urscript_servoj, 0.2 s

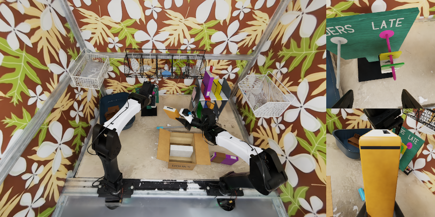R joints 25 79 45 16 -31 -27, 342 -49 223, 52 81 -27, 85 -45 28, 25. L joints -23 105 99 -41 -14 -14, 477 143 224, 69 -3 -72, -7 -100 -3, 58. Camera -130 44 880, 63 0 -77, 1 -100 1
servoj([0.4366, 1.3783, 0.7932, 0.2841, -0.5338, -0.4631]) # right
rq_move(187) # right
servoj([-0.4080, 1.8355, 1.7213, -0.7071, -0.2529, -0.2415]) # left
rq_move(96) # left

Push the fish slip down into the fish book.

rq_move(255) # right
servoj([-0.4454, 1.8662, 1.7614, -0.7221, -0.3289, -0.3319]) # left
rq_move(99) # left
